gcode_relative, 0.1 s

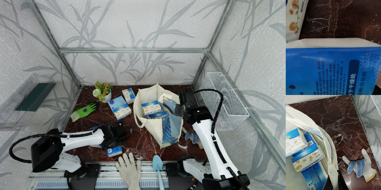R 272 -301 273, 60 -17 -78, -23 -97 3, 8. L 151 133 38, 16 6 -98, 29 -96 -1, 92. Camera -124 -60 881, 65 -1 -76, -1 -100 0

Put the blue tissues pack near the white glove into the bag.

T1 G91 G1 X0.0 Y0.0 Z0.0 A0.0 B0.0 C0.0 S0.3
T2 G91 G1 X0.0 Y-0.4 Z0.5 A0.0 B0.0 C0.0 S80.6
